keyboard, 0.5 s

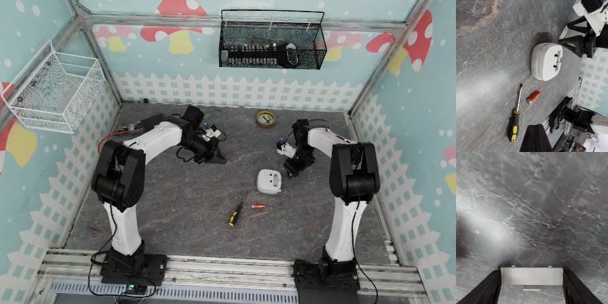R 293 858 499, 1 100 -1, 79 0 61, 56. L -2 741 473, 75 66 -10, 65 -75 -6, 2. Camera 875, 2 82 57, 100 -2 0

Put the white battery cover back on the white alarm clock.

R> a14 r41 s10 q3 j1 x6 L> z2
